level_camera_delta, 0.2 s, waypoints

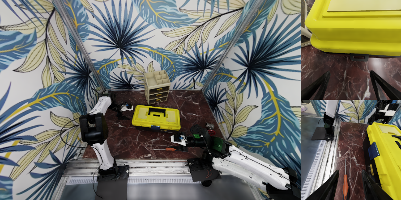R 137 618 158, -83 54 12, 7 -11 99, 53. L -163 679 391, 67 74 1, -5 5 -100, 90. Camera 797, 1 78 62, 100 -2 0

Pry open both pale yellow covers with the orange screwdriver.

R510539483495489484499 L510497486493508495499
